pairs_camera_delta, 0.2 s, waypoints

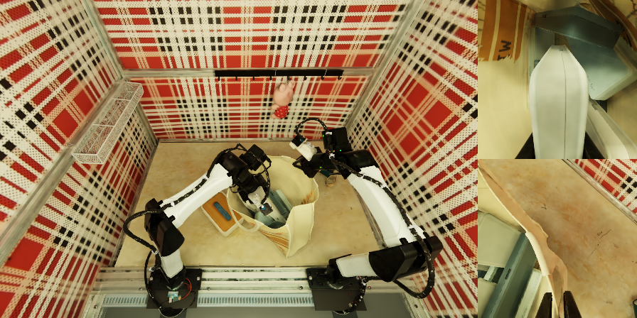R 225 17 752, -47 7 88, 67 -63 40, 9. L 87 146 727, 49 58 65, -80 60 6, 29. Camera 886, -1 -63 -77

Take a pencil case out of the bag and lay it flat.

R: position x=+0 y=+0 z=+0 rotation rx=-0.3 ry=-0.7 rz=-0.1 grip=-9 | L: position x=-70 y=-55 z=-136 rotation rx=+7.2 ry=+4.9 rz=-14.5 grip=-29
